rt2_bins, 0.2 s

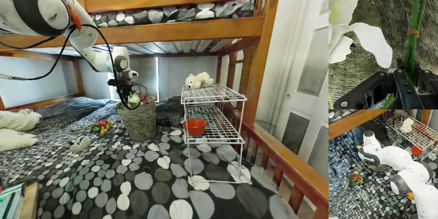R 614 459 261, 12 19 -97, -64 77 7, 15. Camera 241 -387 476, 61 73 -30, 76 -64 -1

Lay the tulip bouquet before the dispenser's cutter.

0 123 126 145 128 128 128 255
